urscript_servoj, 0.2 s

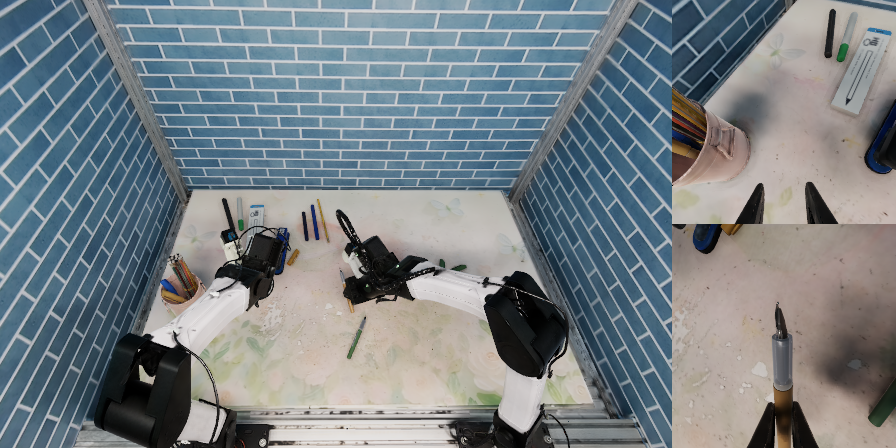R joints 42 109 72 -22 -10 21, 330 21 65, 27 47 -84, 43 -84 -33, 10. L joints -18 81 53 -31 -41 -38, 344 309 140, 56 50 -66, 56 -82 -15, 28. Camera -120 73 888, 64 -2 -77, -1 -100 1
servoj([0.7259, 1.8961, 1.2639, -0.3888, -0.1756, 0.3677]) # right
rq_move(226) # right
servoj([-0.3071, 1.4224, 0.9178, -0.5428, -0.7141, -0.6570]) # left
rq_move(178) # left

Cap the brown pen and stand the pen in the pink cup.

servoj([0.6429, 1.7694, 1.0687, -0.0099, -0.3901, 0.1549]) # right
rq_move(255) # right
servoj([-0.3498, 1.6197, 1.1950, -0.7981, -0.5437, -0.5135]) # left
